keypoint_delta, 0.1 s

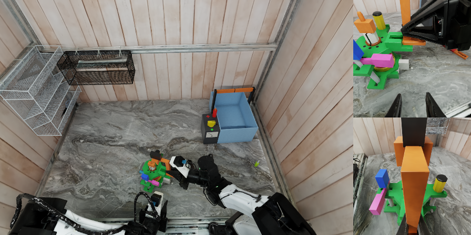R -52 759 334, -91 26 33, 35 0 94, 12. L -81 790 216, 28 42 86, 95 0 -31, 32. Camera 903, -2 78 63, 100 3 0

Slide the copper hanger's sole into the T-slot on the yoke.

R496499502504500513496500490 L500500500504500499496500501
